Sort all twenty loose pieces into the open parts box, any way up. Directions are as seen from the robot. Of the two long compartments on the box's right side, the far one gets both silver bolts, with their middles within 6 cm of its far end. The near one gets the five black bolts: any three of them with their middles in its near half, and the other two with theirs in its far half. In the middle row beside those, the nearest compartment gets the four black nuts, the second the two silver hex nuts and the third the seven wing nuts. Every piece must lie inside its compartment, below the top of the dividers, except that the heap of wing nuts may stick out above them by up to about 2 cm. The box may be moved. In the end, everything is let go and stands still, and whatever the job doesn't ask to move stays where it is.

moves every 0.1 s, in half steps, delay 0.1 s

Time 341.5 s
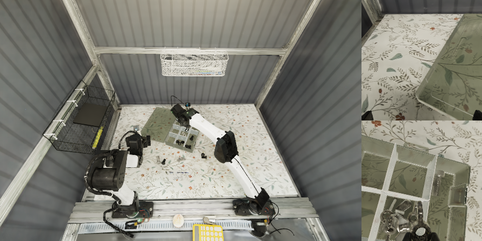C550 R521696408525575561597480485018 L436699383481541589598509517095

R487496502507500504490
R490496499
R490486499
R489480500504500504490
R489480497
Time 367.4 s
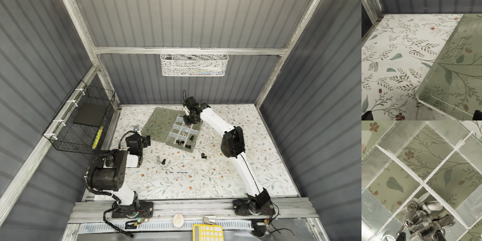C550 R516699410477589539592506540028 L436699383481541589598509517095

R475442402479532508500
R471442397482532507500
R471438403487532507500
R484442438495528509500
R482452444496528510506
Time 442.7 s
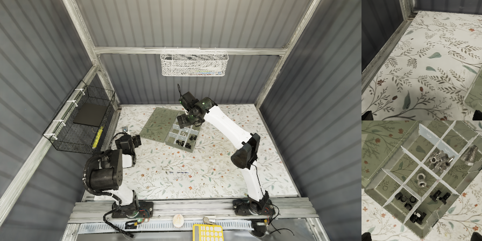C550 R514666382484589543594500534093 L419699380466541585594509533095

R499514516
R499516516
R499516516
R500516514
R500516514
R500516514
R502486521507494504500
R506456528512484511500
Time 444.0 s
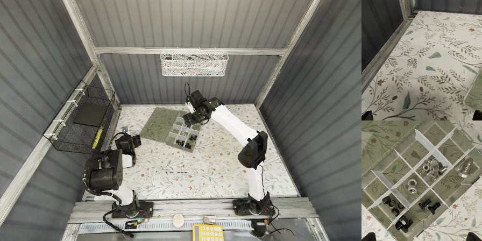C550 R521671388477587543588500548079 L419699380466541585594509533095

R487532568537442519470
R481506551533454518484
R478506546529460516487
R475512543529460516487
R482540539524460512493
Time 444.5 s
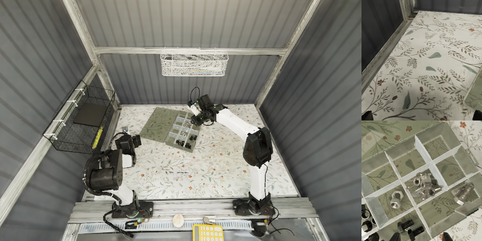C550 R523681399462581545574497567036 L419699380466541585594509533095

R490558537524458509500
R492558543526458511500
R488548536523464511500
R478536526526460511500
R469522520531456511500
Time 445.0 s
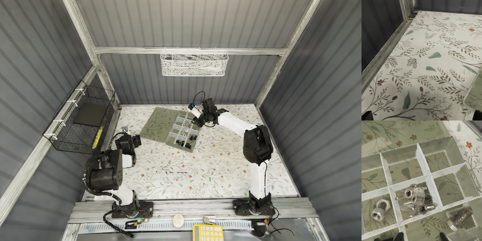C550 R524690405450573546560491579032 L419699380466541585594509533095

R466520518526464511500
R471530513517476508500
R476538510509486505500
R482540505503490503500
R482538502500492503500
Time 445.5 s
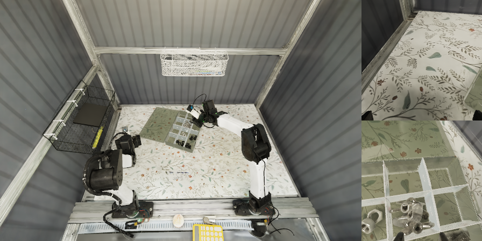C550 R521691409442566548550482585032 L419699380466541585594509533095

R483538503500494503500
R483536503500494503500
R486532503500494503500
R486528500500494503500
R487522499500494503500
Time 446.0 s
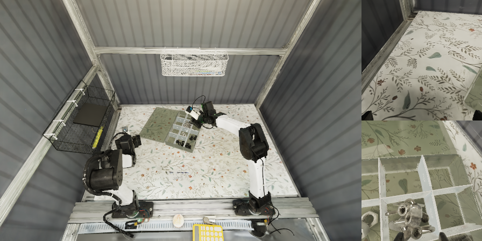C550 R520695410442566548550482585032 L419699380466541585594509533095

R487518499500494503500
R487518496499494504500
R489518497499494504500
R489518497500494503500
R487520496500494503500
R487520496499494504500
R489520495499494504500
R489522495497494503500
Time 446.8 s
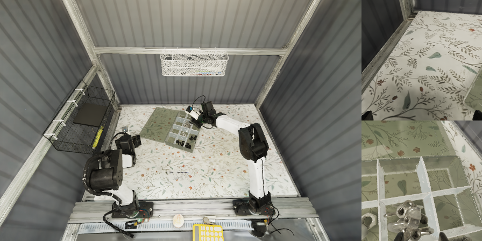C550 R520695410442565548550481585032 L419699380466541585594509533095

R489522495497494503500
R489522495497494503500
R489522495497494503500
R489522495497494503500
R489522495497494503500
R491520495
R491512495
R494504494
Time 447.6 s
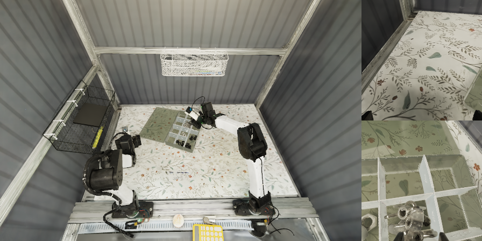C550 R519697410440565547549483586032 L419699380466541585594509533095

R496502496
R497502494
R497504494
R497504494
R497504494
R497504494
R497504494
R489500506503498500500
R479496516504500501500
R469490526509500503500
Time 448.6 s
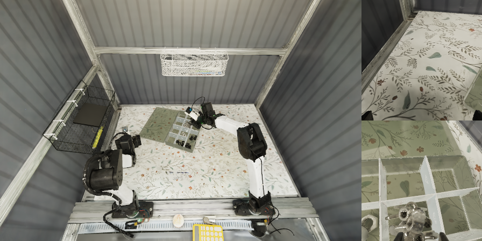C550 R519698410440565547548483586032 L419699380466541585594509533095

R464478538511500505500
R471470533511500505500
R484482523509502503500
R493496513503502500500
R496508504
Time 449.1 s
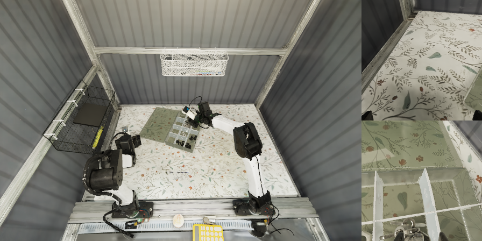C550 R514698413438563547547481586032 L419699380466541585594509533095

R496514504499504499500
R497512503
R497514503499504499500
R499518501
R500522500496504496500
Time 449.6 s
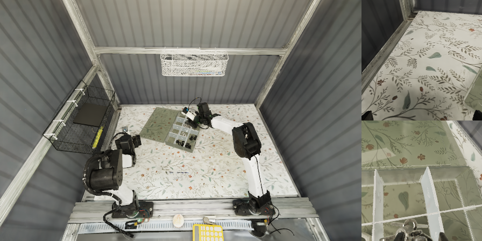C550 R513700413438563547547482587032 L419699380466541585594509533095

R501518499496504496500
R501512499
R503506500
R503506500
R504506501
R504506501
R504506501
R504506501
R503506503
R503504500
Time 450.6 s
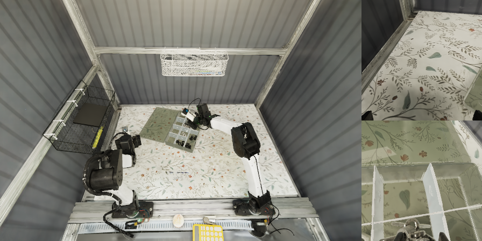C550 R513702413439564546547482587032 L419699380466541585594509533095

R501504499
hold
hold
R501502499499502499477
R500502500499502499477
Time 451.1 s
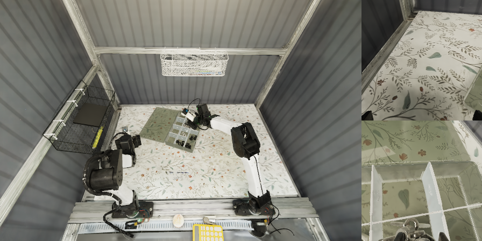C550 R513702413439564547547482586027 L419699380466541585594509533095

R501502499499500499488
R504502501497502500494
R504500501500502500494
R503498503500502500494
R504466504497504503485
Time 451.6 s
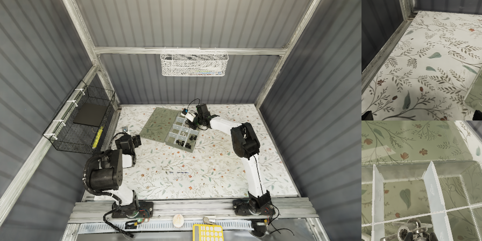C550 R513703413440565546547483586015 L419699380466541585594509533095

R504434504496506504490
R506450503483516506490
R507468504473524508490
R509474503468532511490
R510478501463536509490
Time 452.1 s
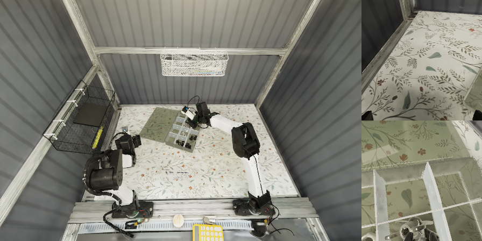C550 R513700413441568544554492584015 L419699380466541585594509533095

R508486500461540509490
R510490498459542511490
R510492496459542511490
R508492494459544511490
R507492496461544509490
